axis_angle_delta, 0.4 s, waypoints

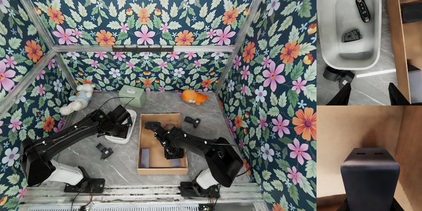R 154 -178 52, 1 -18 -98, 6 -98 18, 44. L 235 129 164, 32 -5 -94, -14 -99 0, 60. Camera -157 -83 882, 64 1 -77, 3 -100 1

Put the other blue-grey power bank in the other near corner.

right position: -0.5 -1.2 -1.3; rotation: -0.98 0.07 -0.19 2.6; gripper: 0.0
left position: 0.0 0.0 0.0; rotation: 0.20 0.38 0.91 0.1; gripper: 5.9
